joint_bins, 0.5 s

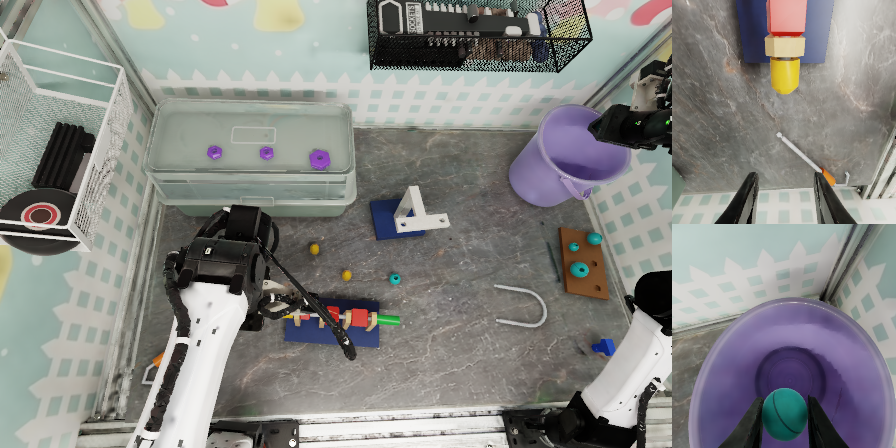R joints -13 133 145 -62 -2 2, 569 -436 231, 62 -14 -77, -24 -97 -2, 30. L joints -8 83 70 -78 -5 89, 235 290 138, 0 8 -100, -100 9 1, 36. Camera 127 179 750, 40 -8 -91, -4 -100 7

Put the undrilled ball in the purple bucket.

126 141 128 140 128 119 0 128 128 128 128 128 128 99
